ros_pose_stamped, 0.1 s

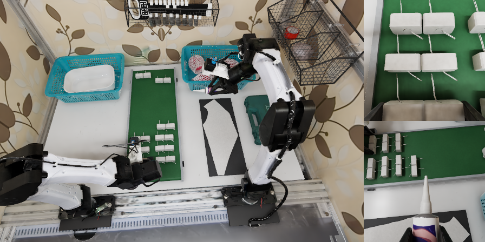R 339 -184 244, 7 68 -73, 99 -11 -1, 25. L 155 111 46, 64 1 -77, 0 -100 -1, 76. Camera -161 -40 851, 52 -3 -85, -7 -100 0
right_pose: {position: {x: 0.3385, y: -0.1840, z: 0.2445}, orientation: {x: -0.693, y: -0.621, z: -0.269, w: 0.247}}
right_gripper: {position: 0.0254}
left_pose: {position: {x: 0.1549, y: 0.1107, z: 0.0460}, orientation: {x: -0.941, y: -0.001, z: -0.339, w: 0.004}}
left_gripper: {position: 0.0762}

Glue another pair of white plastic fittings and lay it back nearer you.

right_pose: {position: {x: 0.3385, y: -0.1839, z: 0.2447}, orientation: {x: -0.693, y: -0.621, z: -0.270, w: 0.248}}
right_gripper: {position: 0.0000}
left_gripper: {position: 0.0637}
